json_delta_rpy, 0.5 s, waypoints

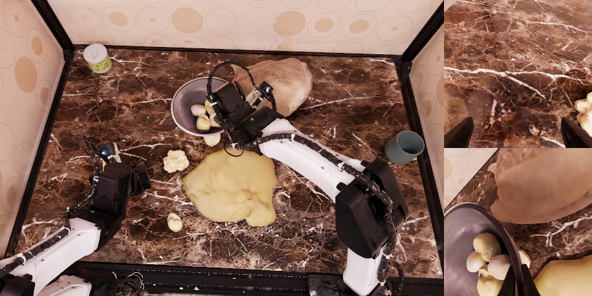R 423 -32 135, 62 5 -78, -48 -76 -43, 8. L 306 264 61, 76 13 -64, 21 -98 5, 95. Camera -2 8 866, 42 -1 -91, -1 -100 0

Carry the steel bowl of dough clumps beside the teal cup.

{"right": {"position": {"x": -24.9, "y": -117.5, "z": 35.5}, "rotation": {"roll": 1.7, "pitch": -0.6, "yaw": 2.0}, "grip": 0.00}, "left": {"position": {"x": -91.5, "y": -121.6, "z": 0.6}, "rotation": {"roll": -4.4, "pitch": 24.5, "yaw": 11.5}, "grip": 0.59}}
